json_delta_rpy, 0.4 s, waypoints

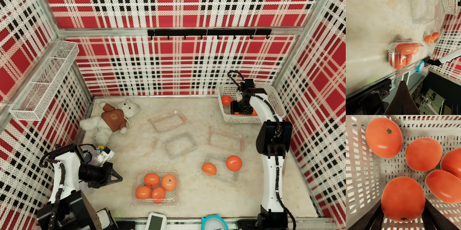R 571 -317 74, 36 -3 -93, -4 -100 1, 65. L 158 267 154, 7 -69 -72, 8 -71 69, 0. Camera -120 55 890, 64 0 -77, -1 -100 0

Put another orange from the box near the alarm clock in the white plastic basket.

{"right": {"position": {"x": 6.0, "y": -3.2, "z": -7.0}, "rotation": {"roll": 0.4, "pitch": -1.0, "yaw": 0.7}, "grip": 0.43}, "left": {"position": {"x": -0.1, "y": 0.1, "z": 0.0}, "rotation": {"roll": 0.0, "pitch": 0.1, "yaw": -0.1}}}
